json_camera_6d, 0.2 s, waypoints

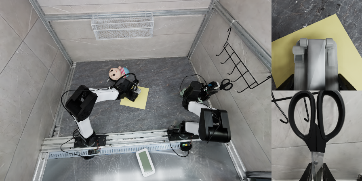R 500 2 786, 99 -12 8, 15 90 -41, 16. L -20 28 966, 36 7 93, 78 52 -34, 66. Camera 871, 0 -54 -84
{"right": {"position": [0.500, 0.002, 0.786], "rotation": [0.021, -0.422, -0.907, 0.147, 0.898, -0.414], "gripper": 0.016}, "left": {"position": [-0.020, 0.028, 0.966], "rotation": [0.505, -0.853, -0.132, 0.784, 0.518, -0.342], "gripper": 0.066}}

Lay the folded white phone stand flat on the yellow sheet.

{"right": {"position": [0.510, -0.005, 0.792], "rotation": [0.022, -0.380, -0.925, 0.174, 0.912, -0.371], "gripper": 0.000}, "left": {"position": [-0.019, 0.035, 0.977], "rotation": [0.508, -0.852, -0.123, 0.785, 0.517, -0.342], "gripper": 0.024}}
